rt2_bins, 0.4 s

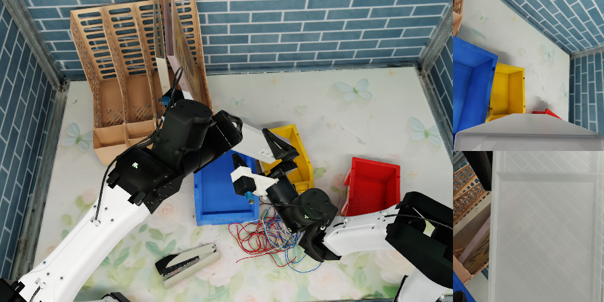R 314 13 252, 85 47 24, 14 -65 75, 88. L 306 70 321, 68 -47 -56, 11 -69 71, 69. Camera -138 77 979, 52 -1 -85, -4 -100 -1

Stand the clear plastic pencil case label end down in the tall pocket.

0 96 78 107 145 167 106 25 136 163 144 160 132 128 175
